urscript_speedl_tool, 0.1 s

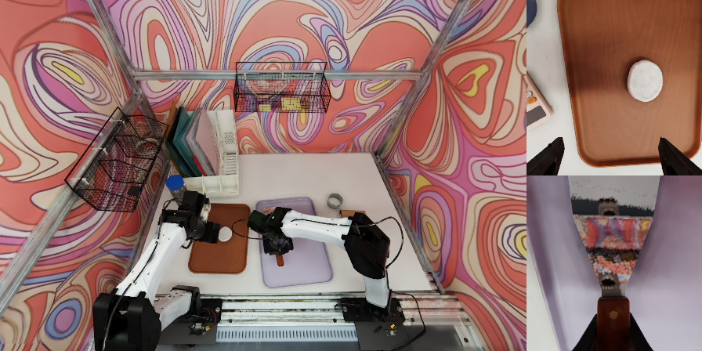R 50 824 320, 5 100 6, 99 -6 13, 23. L -219 760 354, 3 96 29, 99 0 -11, 84. Camera 870, 0 77 64, 100 1 0

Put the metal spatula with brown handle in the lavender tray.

speedl(in_tool([0.000, 0.000, 0.000, 0.00, 0.00, 0.00]), a=5) # right
rq_move(255) # right
speedl(in_tool([0.000, 0.000, 0.000, 0.00, 0.00, 0.00]), a=5) # left
rq_move(21) # left
